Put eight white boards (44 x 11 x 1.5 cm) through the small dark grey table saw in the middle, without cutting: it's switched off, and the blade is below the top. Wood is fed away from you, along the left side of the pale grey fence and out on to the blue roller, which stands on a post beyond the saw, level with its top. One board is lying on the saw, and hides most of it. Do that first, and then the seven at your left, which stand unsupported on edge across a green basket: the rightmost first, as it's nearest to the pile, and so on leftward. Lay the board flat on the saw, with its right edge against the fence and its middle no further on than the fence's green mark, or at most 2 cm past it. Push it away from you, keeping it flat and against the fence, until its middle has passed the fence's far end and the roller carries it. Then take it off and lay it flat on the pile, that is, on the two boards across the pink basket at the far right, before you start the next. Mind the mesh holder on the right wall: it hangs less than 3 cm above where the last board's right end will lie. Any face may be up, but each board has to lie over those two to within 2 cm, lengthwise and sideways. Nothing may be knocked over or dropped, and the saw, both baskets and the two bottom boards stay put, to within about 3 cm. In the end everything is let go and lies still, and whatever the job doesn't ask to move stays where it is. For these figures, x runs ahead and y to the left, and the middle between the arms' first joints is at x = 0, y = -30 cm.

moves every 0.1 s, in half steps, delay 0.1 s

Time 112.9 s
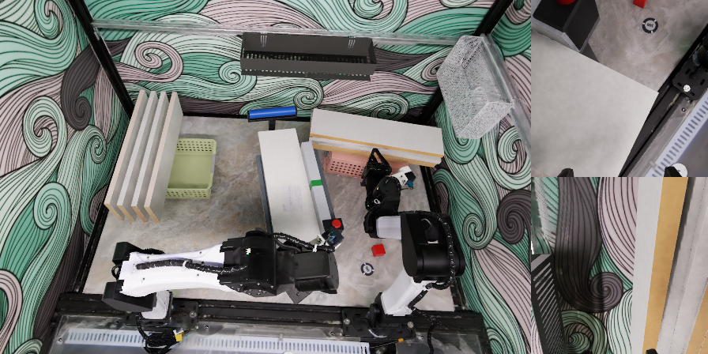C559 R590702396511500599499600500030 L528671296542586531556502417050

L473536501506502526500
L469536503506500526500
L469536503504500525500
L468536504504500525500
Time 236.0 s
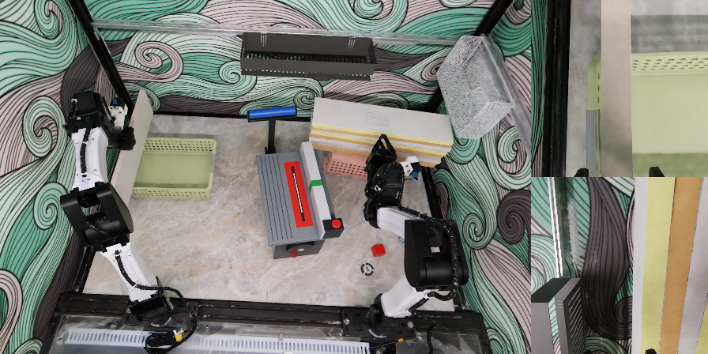C559 R593689399523495597499600505029 L399703403501587549600501496033

R485506490490486498500
R490508490491488499500
R491510491491490499500
R494510491491490499500
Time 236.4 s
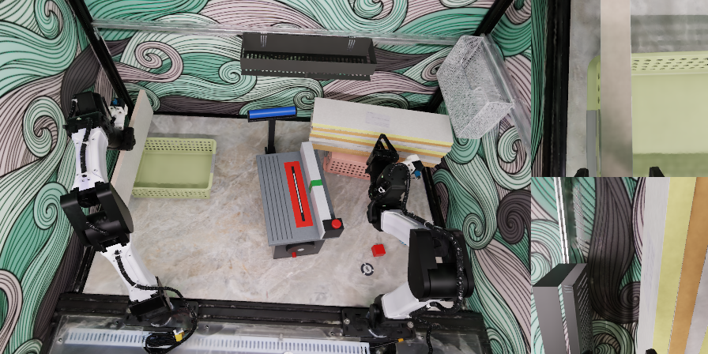C559 R591686397516496599499600505029 L399703403501587549600501496033

R494506491491490499500
R497506493492492497500
R500512497491494499500
R500518500491496499500
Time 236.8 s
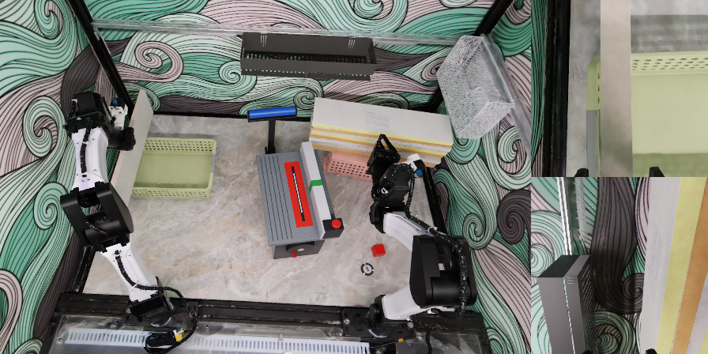C559 R590684396512496599499600504029 L399703403501587549600501496033

R502520501491498499500
R503518500494500498500
R504516501
R504514501
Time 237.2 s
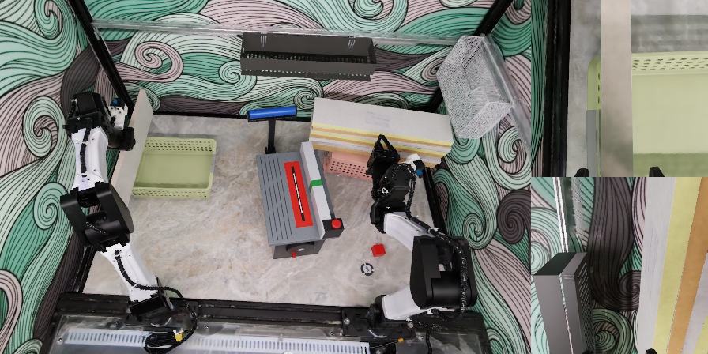C559 R590685395511498599499600503029 L399703403501587549600501496033

R503510502
R502508501
R499506502
R499506502
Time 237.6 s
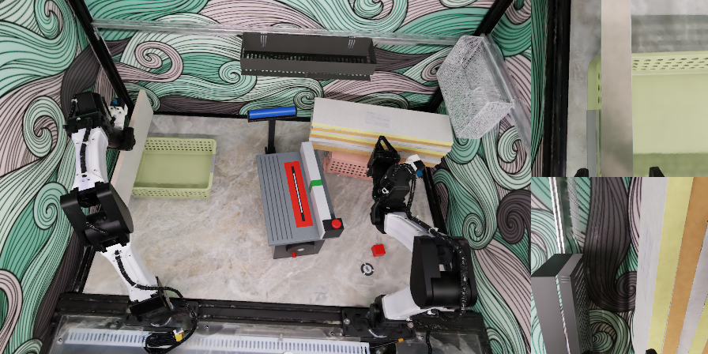C559 R590686395511499599499600502029 L399703403501587549600501496033

R499504502
R499504502
R500504500
R500504500
R500504500
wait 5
